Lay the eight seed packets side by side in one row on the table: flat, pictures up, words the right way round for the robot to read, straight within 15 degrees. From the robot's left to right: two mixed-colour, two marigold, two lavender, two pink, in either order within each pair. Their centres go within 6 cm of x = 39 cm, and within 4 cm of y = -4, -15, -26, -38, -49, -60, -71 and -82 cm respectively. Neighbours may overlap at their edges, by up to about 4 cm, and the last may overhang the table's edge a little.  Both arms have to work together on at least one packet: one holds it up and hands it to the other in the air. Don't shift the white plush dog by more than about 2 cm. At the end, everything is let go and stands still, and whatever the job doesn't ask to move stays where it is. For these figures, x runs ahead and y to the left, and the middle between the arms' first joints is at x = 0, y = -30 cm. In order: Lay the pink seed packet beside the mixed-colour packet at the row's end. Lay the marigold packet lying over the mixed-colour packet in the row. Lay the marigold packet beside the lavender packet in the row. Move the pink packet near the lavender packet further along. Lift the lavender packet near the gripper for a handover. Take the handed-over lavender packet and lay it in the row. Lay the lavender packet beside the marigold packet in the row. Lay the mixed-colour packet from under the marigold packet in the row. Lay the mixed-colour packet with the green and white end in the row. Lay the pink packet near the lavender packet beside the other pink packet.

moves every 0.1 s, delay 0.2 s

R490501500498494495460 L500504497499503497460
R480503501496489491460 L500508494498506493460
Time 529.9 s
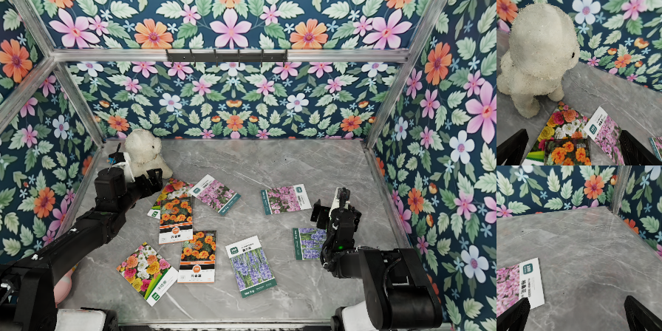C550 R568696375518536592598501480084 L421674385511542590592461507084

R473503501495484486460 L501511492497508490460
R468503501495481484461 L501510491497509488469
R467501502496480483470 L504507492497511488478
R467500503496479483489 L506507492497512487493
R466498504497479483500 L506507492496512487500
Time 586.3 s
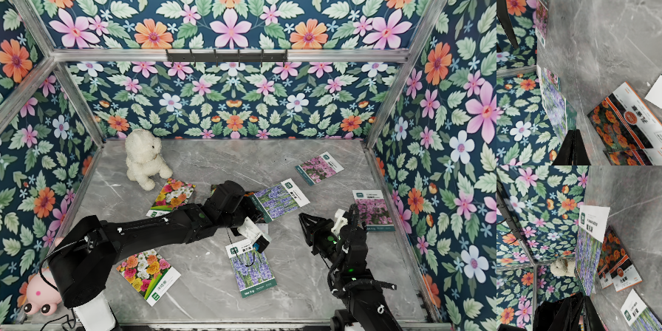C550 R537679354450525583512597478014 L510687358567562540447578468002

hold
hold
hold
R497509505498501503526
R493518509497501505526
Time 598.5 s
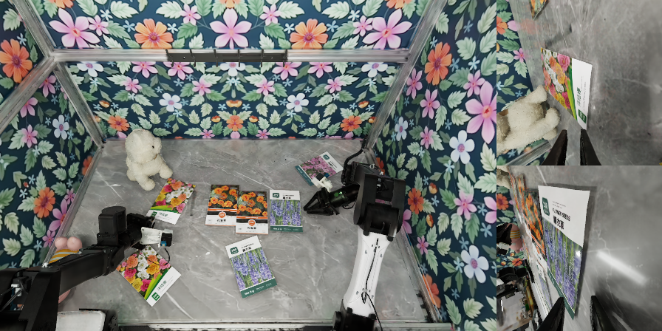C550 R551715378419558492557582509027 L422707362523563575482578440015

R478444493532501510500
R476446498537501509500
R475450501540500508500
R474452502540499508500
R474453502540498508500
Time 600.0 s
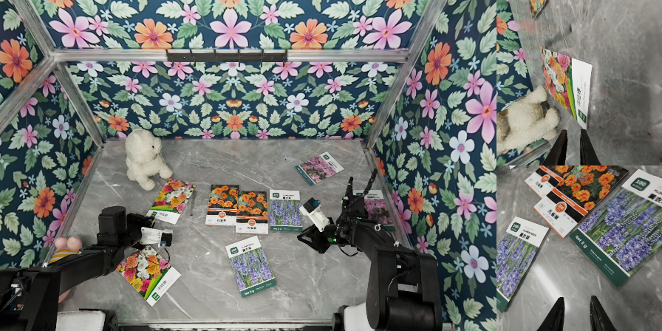C550 R539704348437570534563519575027 L422707362523563575482578440015

R470466482529486499500
R470469481527486498500
R470472480526486496500
R470475479525486496500
R470478478523486495500
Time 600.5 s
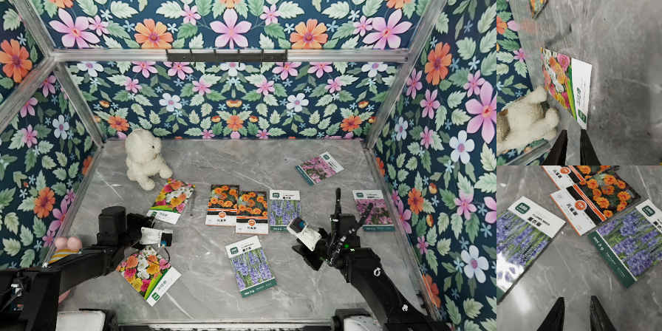C550 R533703339447571547553485584027 L422707362523563575482578440015

R471481477521486494500
R471484476520486493500
R473488474517487492500
R476492472515488491500
R477493472513490491500
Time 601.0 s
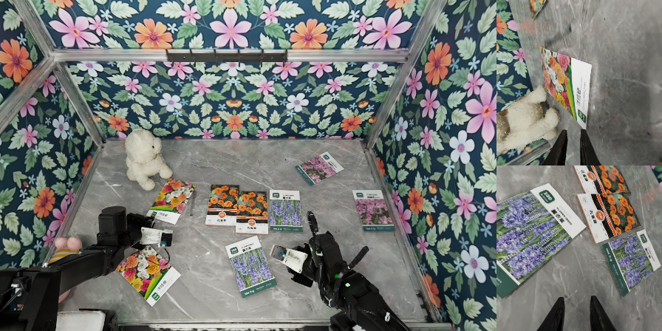C550 R526703329455569557529451582027 L422707362523563575482578440015

R478494473512491491500
R479495473510493492500
R480497474508494491500
R479498473506494491500
R481491482502497500500
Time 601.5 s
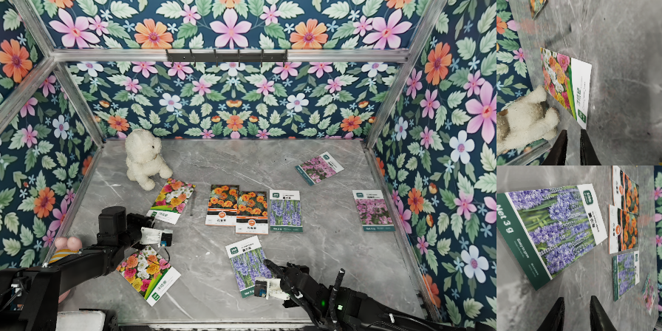C550 R522707318467569564496431572027 L422707362523563575482578440015

R477487483500498504500
R476488481498498505500
R472491475496495504500
R477495479492497505500
R481496481491499506500
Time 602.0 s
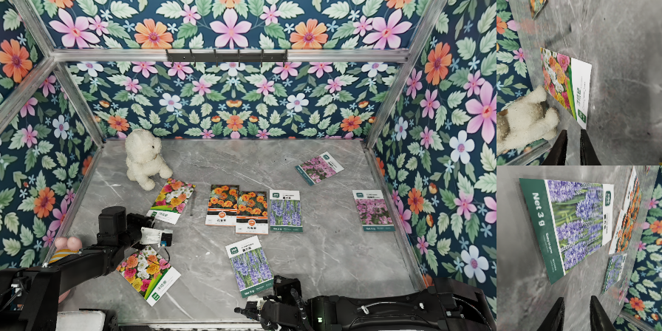C550 R519707314474565571480424562027 L422707362523563575482578440015

R481496480490499507500
R479497477489497506500
R480500478488497505500
R482501478488498505500
R482500478488498505500
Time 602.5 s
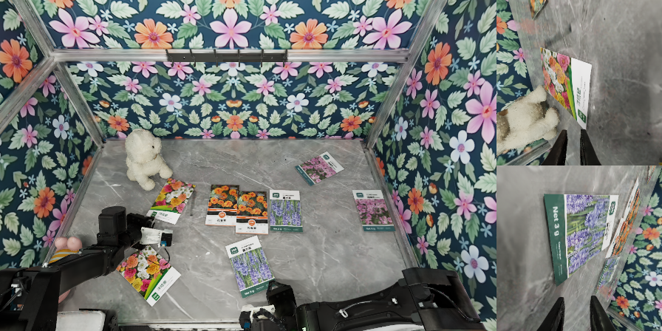C550 R517707312478563574472423558027 L422707362523563575482578440015

R483501478487498505500
R486500481486500507500
R487500483486500508500
R488500484486500508500
R487500484485500508500
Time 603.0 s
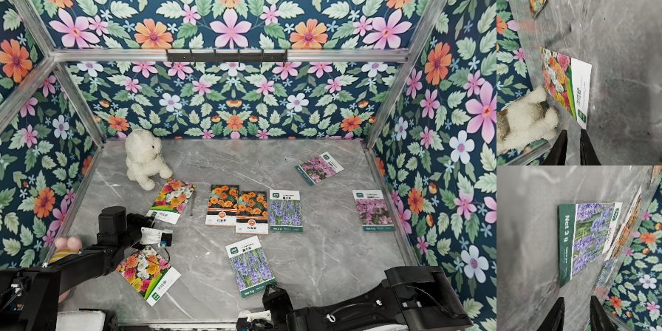C550 R516707310479563575468423555027 L422707362523563575482578440015

R487501483485500508500
R487501483485500509500
R489503484485500508500
R493506485486499505500
R496509487488499502500
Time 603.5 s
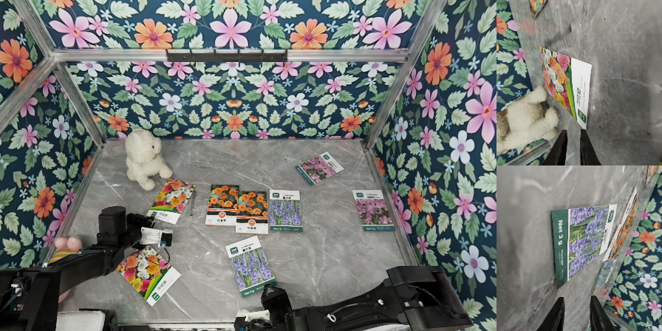C550 R514705310476563574473423557027 L422707362523563575482578440015

R498510489490498500500
R499508491493498499500
R499506493495498499500
R499504496497499499500
R500502498
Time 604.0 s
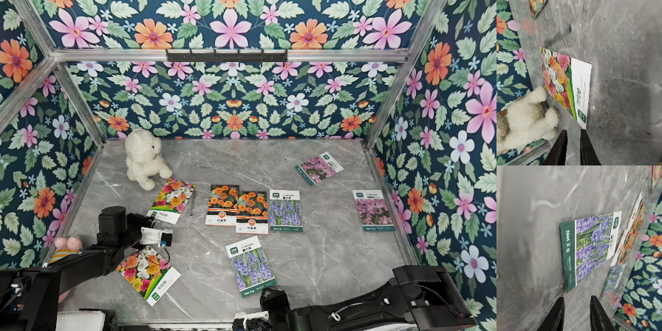C550 R513707307475569568474428564027 L422707362523563575482578440015

hold
hold
hold
hold
R497509502501501500488 L501509501
R495520502501502500488 L501518503
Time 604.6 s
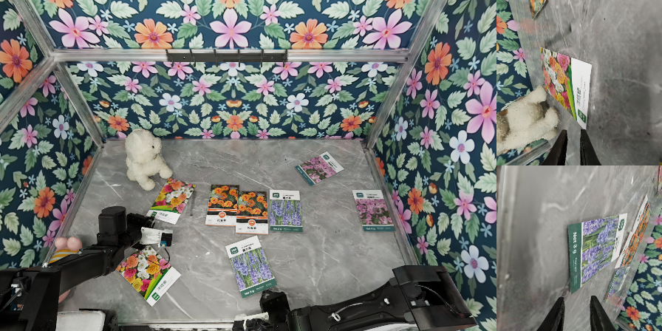C550 R513708306475570566473429565025 L422707362523563575482578440015

R493526503501503501493 L501525504
R495527505501503502500 L502528503
R496522506500503504500 L502521505503500500500
R497519506500502504500 L503515508505500500500
R496513510501501503500 L503508512505500500500
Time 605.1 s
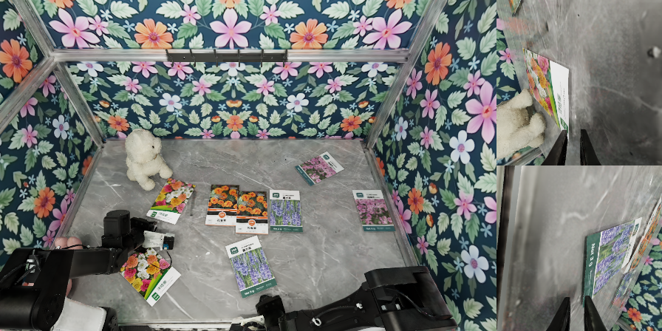C550 R511716306477571567473429565016 L422716363522565573483576438015

R497510512 L504508510
R501510513 L505508509
R504510511499499497500 L506508509
R504510509498498497500 L506508508
R505510508498498496500 L505508506
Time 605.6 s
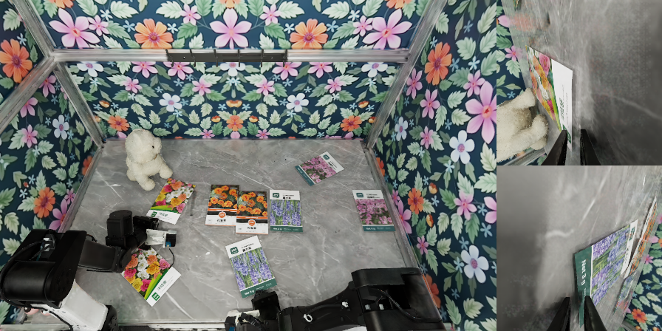C550 R507717310475568569479427565015 L422716367522560577483580442015

R505510508499498496500 L505508506497500501500
R505510507499498496500 L505508506497500501500
R506510505499498496500 L505508505497501501500
R507510503498498496500 L504508502497501500500
R508510501498498496500 L504508500497501500500
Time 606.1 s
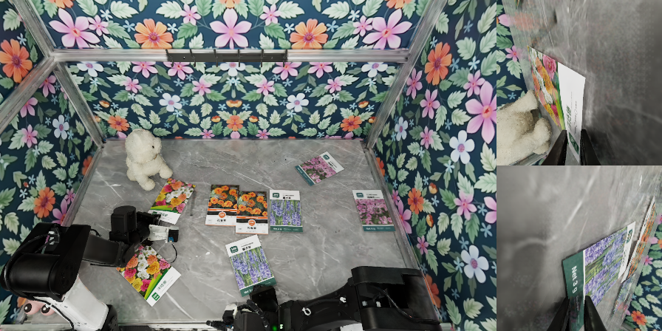C550 R506717314475568569479427565015 L423716371521560577483580442015

R509510500498498496500 L504508499497501500500
R509510499498499496500 L504508499497501500500
R509510499498499496500 L504508499497501500500
R510510499498499496500 L504508499497501501500
R509510499498499496500 L503508498497501501500
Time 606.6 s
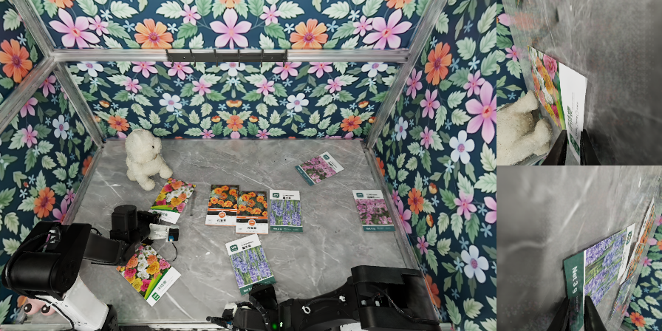C550 R506717314474568569478426564015 L423716371521560577483580442015

R509509498498499496500 L502508496497501501500
R509509497498499495500 L501508495497500500500
R509509497497500495500 L500508494497500500500
R509509497497500495500 L500508494497500500500
R509509497497500495500 L500508494497500500500
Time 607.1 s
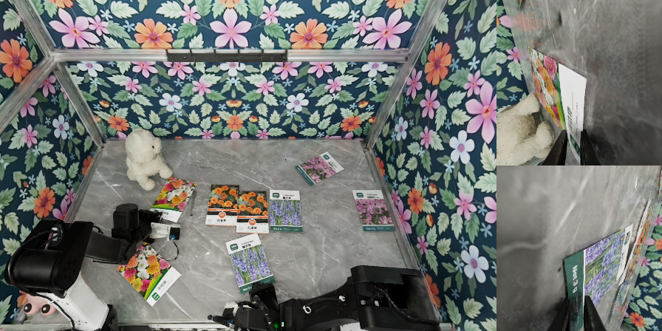C550 R505717315473567569479426563015 L424716372522560577483580443015

R509509497497500495500 L500508494496500500500
R509509497497500495500 L500507494496500500500
R509509497497500495500 L499508493496500501500
R509509497497500495485 L499506494497500500485
R509509497497500495485 L499506494497500500485
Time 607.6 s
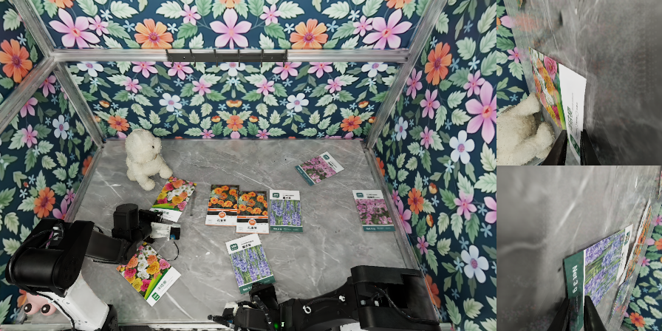C550 R505717315473567569479426563015 L424716372522560577483580443015

R507506498498500496500 L500503496
R506505497498500496500 L500502497
R506505497498500496500 L500502497
R507505497498500496500 L500503497
R508500493498500497497 L498498491
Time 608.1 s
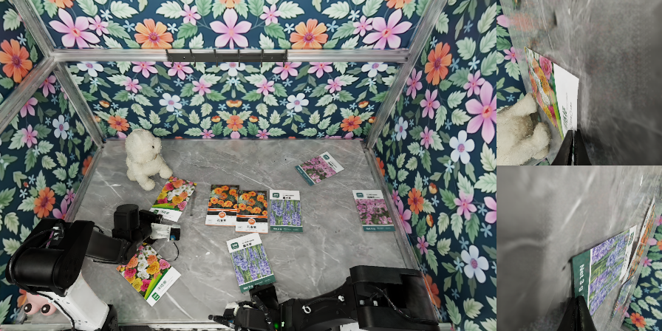C550 R506717315474568569478426564003 L424717372521561576483579442003

R509494489498500497498 L496493485
R504483489498500499498 L496483483
R497472491499500503498 L497472487
R486460495500500508498 L498458496
R476449498502501514498 L499444506505501499498
R477457500503501513498 L500448514508501499498
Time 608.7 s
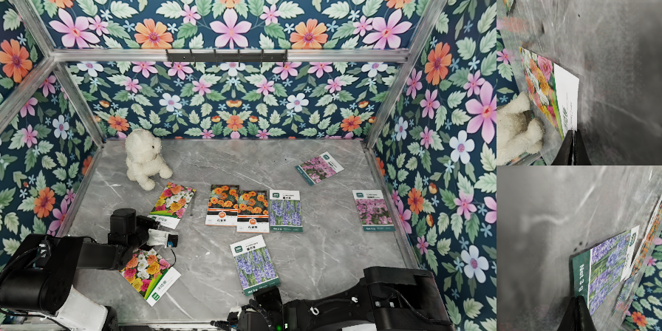C550 R508713311475571565476430567003 L423715362521568570482573434003

R483470501503501510498 L500456520510501499498
R490482502503501506498 L500469519510500499498
R490484502503501506498 L500471520511500499498
R489483502503501507498 L500466525514501499498
R488482502503501508498 L501464527515501499498
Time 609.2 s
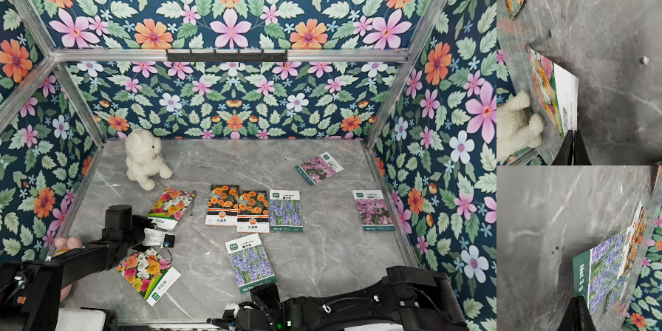C550 R506708311472571565479429568003 L423711360521572566482569430003

R488483502503501507498 L501466526515501499498
R490485502503501506498 L501471521513501499498
R494491502503502504498 L501480514510500499498
R498495502502502502498 L501488509507500499498
R499498502 L501493505504500500498
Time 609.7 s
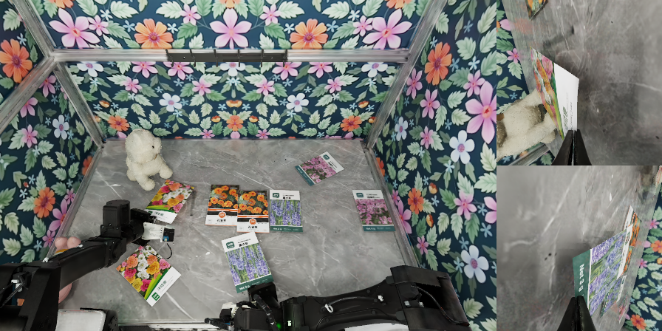C550 R503704311468568566483427567003 L423705365522565573482576437003

L500496503
hold
hold
hold
R511499510500502499498 L507499497500498500498
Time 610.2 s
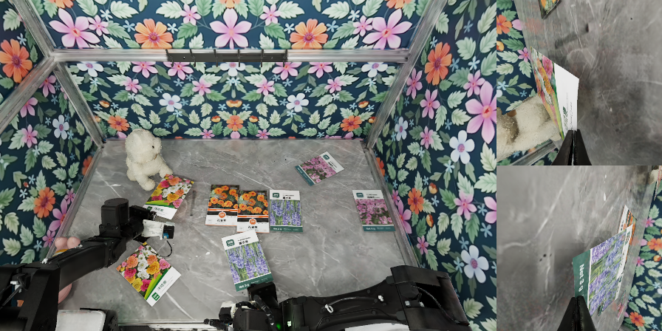C550 R503704312469567567484426566003 L423703366522562575482578440003

R522497521500503499498 L515498494500495500498
R532496529500505498498 L519498491499492500498
R528502520499502496498 L513502491498492500498
R527507516498499493498 L507507489497489500498
R529511516497498491498 L506511487496487501498
R536510522497500492498 L511511484495487501498
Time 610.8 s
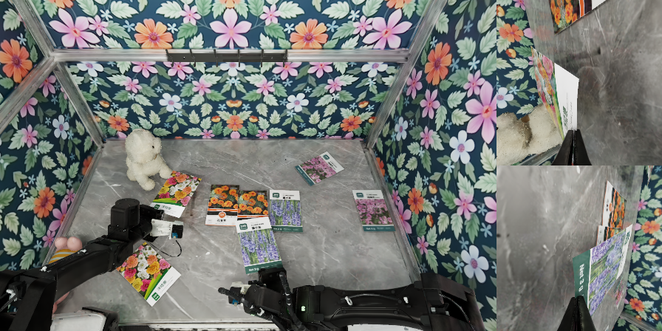C550 R511699321473564572493424565003 L431699366522559578484581443003

R526509514497498494498 L506513485495489501498
R522510513496497494498 L502514485495487502498
R523511515495496494498 L503514486495486502498
R529511522496499494498 L509514484495487502498
R519509514497496496498 L503513487496488502498
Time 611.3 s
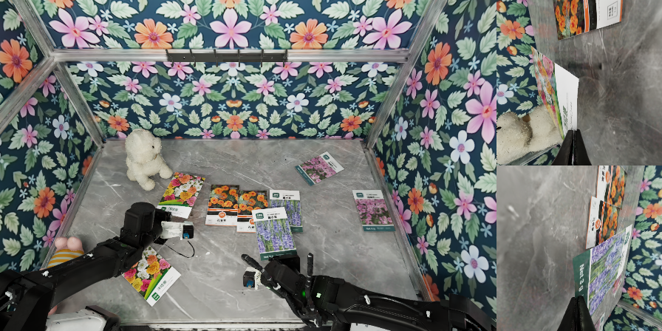C550 R525699333484566573496425566003 L440698362516559579490580441003

R515509513497494497498 L500513490496487503498
R517510516496495497498 L500513492497487503498
R525510523496498498498 L505514491497488503498
R514509515497495499498 L501512493497490503498
R511508516498493499498 L500512494498490503498
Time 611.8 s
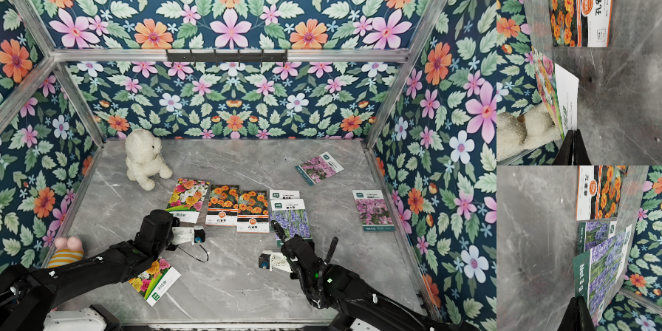C550 R537699342492567574498426567003 L445700359511561579494579440003

R512509518498494499498 L500513494498489503498
R521509525498497499498 L504515493498490503498
R512506518499496500498 L500512494498491503498
R509505521500494501498 L497514496499491503498
R509504525501494501498 L496516496499492503498
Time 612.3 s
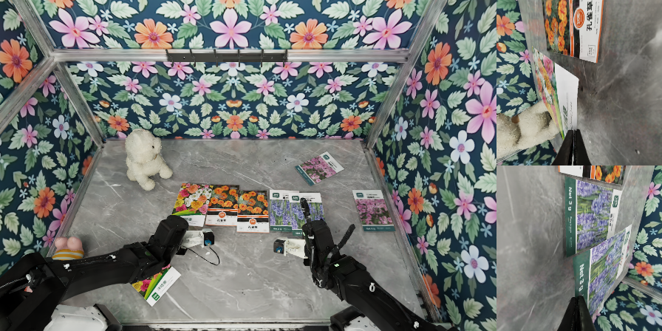C550 R549703351500571570499430571003 L450703357506562578498579438003

R512503527502496501498 L497518496499493503498
R509507525503496501498 L497518497500494502498
R503510520503495502498 L496517498501494502498
R502510519504495502498 L496518498501495502498
R499507513504495502498 L494515497501495503498
